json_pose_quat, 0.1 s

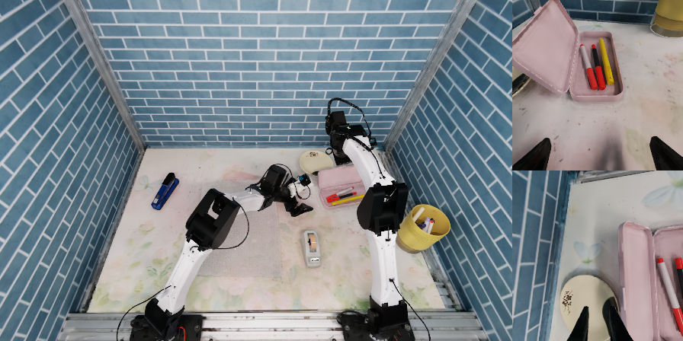R 556 -296 150, 43 -40 -81, -90 -16 -40, 18. L 427 -148 45, 15 -88 -46, -98 -18 2, 93. Camera -131 50 887, 64 0 -77, 0 -100 0
{"right": {"position": [0.556, -0.296, 0.150], "rotation": [0.000, -0.696, 0.648, -0.310], "gripper": 0.018}, "left": {"position": [0.427, -0.148, 0.045], "rotation": [0.342, 0.659, -0.541, 0.394], "gripper": 0.093}}

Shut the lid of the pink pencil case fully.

{"right": {"position": [0.562, -0.298, 0.143], "rotation": [0.002, -0.695, 0.648, -0.312], "gripper": 0.017}, "left": {"position": [0.432, -0.149, 0.047], "rotation": [0.340, 0.659, -0.538, 0.402]}}
